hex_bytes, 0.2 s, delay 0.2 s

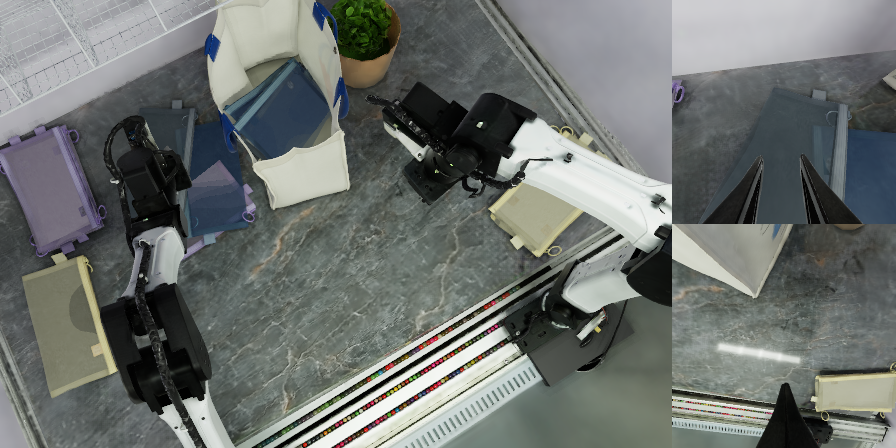R 141 839 299, -12 98 14, 76 0 65, 0. L -336 989 392, -26 60 76, 95 0 32, 38. Camera 1010, 0 97 26, 100 0 0

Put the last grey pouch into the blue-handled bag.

800800800800800800FFD7577FA70280F82A7F399C
